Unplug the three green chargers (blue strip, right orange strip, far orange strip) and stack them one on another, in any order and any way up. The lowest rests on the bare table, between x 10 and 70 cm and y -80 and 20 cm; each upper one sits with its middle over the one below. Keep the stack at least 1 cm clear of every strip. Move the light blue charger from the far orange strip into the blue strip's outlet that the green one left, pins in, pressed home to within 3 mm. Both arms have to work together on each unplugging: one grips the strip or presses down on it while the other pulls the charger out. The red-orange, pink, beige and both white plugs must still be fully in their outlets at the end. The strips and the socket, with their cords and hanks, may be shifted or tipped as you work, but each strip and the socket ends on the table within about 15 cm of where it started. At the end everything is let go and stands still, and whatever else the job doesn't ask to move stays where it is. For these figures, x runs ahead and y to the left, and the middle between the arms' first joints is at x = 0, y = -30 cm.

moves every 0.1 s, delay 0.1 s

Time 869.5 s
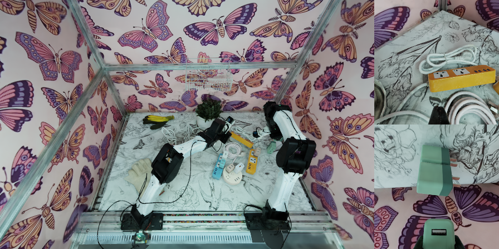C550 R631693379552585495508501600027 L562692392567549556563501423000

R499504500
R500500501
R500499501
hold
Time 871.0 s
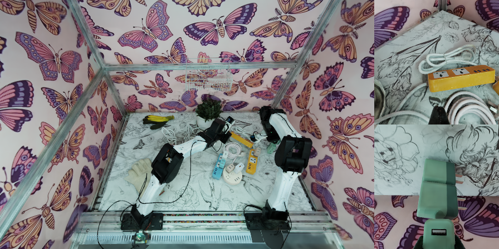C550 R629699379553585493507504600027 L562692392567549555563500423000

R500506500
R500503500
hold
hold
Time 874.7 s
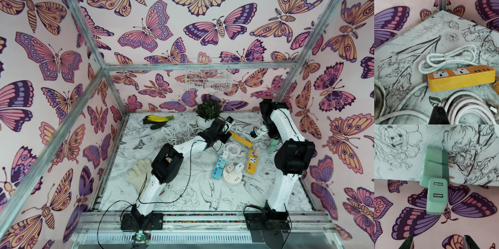C550 R625685380553585501494502600050 L562692392567549555563500423000

hold
hold
hold
hold
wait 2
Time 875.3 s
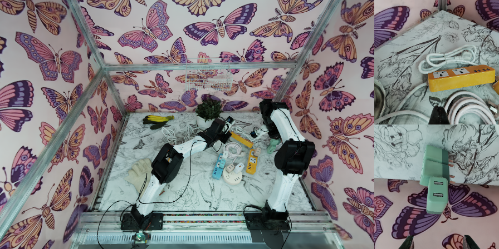C550 R625685380553585501494502600050 L562692392567549555563500423000

hold
hold
hold
hold
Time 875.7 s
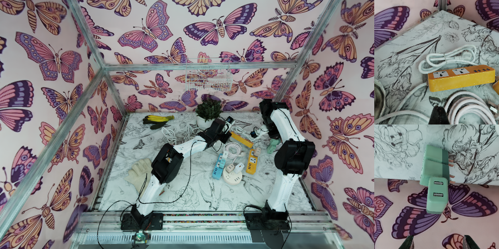C550 R625685380553585501494502600050 L562692392567549555563500423000

hold
hold
hold
hold
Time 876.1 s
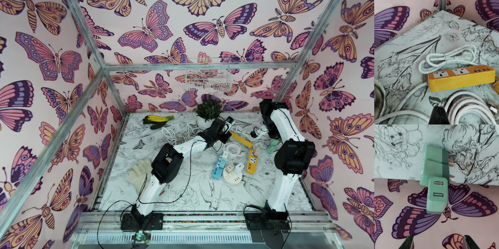C550 R625685380553585501494502600050 L562692392567549555563500423000

done
